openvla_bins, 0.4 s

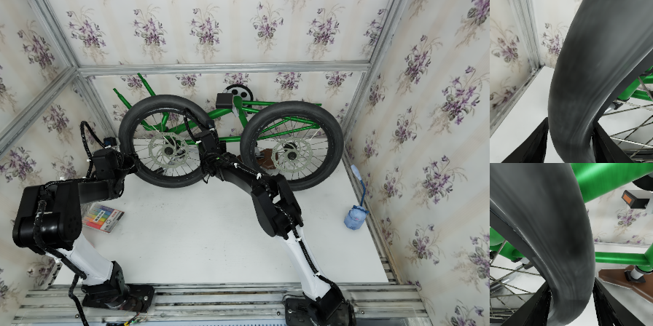R -127 -75 958, -11 -39 91, 99 -8 8, 56. L -452 -20 943, -10 -43 90, 97 -26 -1, 56. Camera 840, 0 -67 -74

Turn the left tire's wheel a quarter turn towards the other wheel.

128 128 129 127 128 128 41 128 128 128 128 129 127 43
